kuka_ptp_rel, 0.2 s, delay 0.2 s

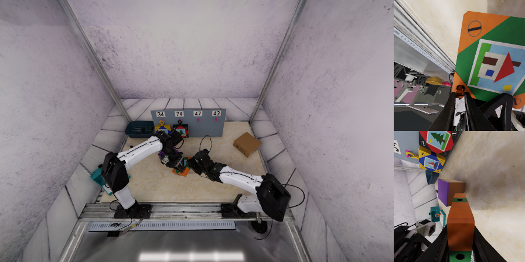R joints 49 74 39 -4 -2 80, 242 -21 146, 50 61 -62, -26 -57 -78, 30. L joints -40 102 87 -77 36 -108, 187 24 175, -38 -44 -81, 89 -41 -19, 14. Camera -142 -67 893, 66 0 -75, 0 -100 0

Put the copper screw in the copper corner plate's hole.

R: PTP_REL {A1 0.03, A2 -0.23, A3 -0.10, A4 0.03, A5 0.08, A6 0.06}
R: GRIP(0.0)
L: PTP_REL {A1 -0.25, A2 0.55, A3 0.02, A4 0.12, A5 0.06, A6 0.28}
L: GRIP(0.0)
